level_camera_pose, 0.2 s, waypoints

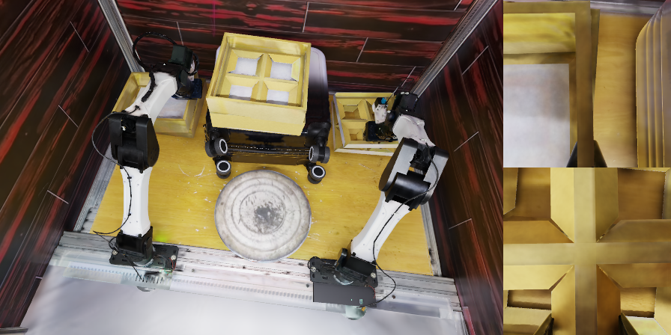R 450 844 577, 1 90 43, 100 0 -1, 46. L -206 791 716, 6 87 49, 100 -4 -4, 8. Camera 914, 1 89 46, 100 -1 0
R612711394501590543600500499046 L448698429506587549600496496008

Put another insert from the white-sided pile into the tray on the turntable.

R614705392500589546600500501040 L448681423508581559599500487000
